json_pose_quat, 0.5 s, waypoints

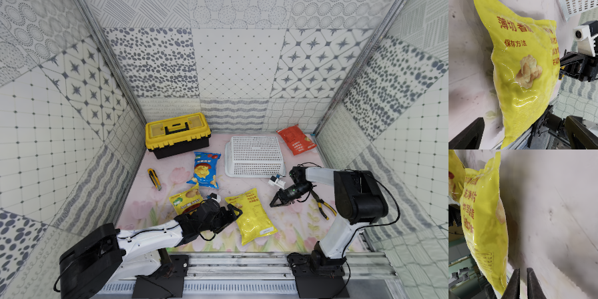R 232 -173 39, -27 73 -63, 22 -59 -78, 7. L 163 20 78, 28 -74 -61, 22 -57 79, 91. Camera -41 61 799, 63 0 -78, 0 -100 0
{"right": {"position": [0.232, -0.173, 0.039], "rotation": [0.424, -0.889, -0.159, 0.076], "gripper": 0.007}, "left": {"position": [0.163, 0.020, 0.078], "rotation": [0.436, 0.882, 0.163, 0.077], "gripper": 0.091}}

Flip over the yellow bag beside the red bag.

{"right": {"position": [0.227, -0.173, 0.042], "rotation": [0.430, -0.885, -0.154, 0.087], "gripper": 0.006}, "left": {"gripper": 0.092}}
